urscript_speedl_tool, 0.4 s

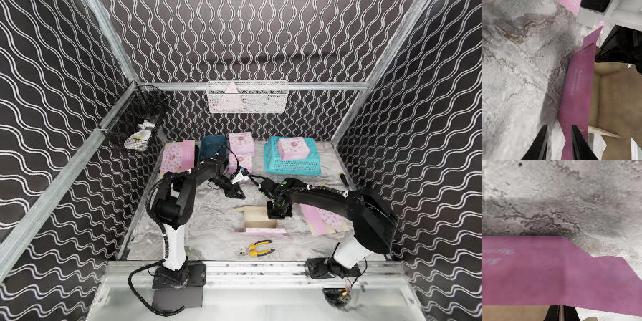R 164 748 271, 2 100 -3, 100 -2 -2, 2. L 8 715 360, 73 64 -26, 19 -54 -82, 25. Camera 799, 0 78 63, 100 0 0

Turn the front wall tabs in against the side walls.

speedl(in_tool([0.000, 0.000, 0.000, 0.00, 0.00, 0.00]), a=5) # right
rq_move(255) # right
speedl(in_tool([-0.073, -0.039, -0.014, 0.31, 0.40, -0.47]), a=5) # left
rq_move(236) # left
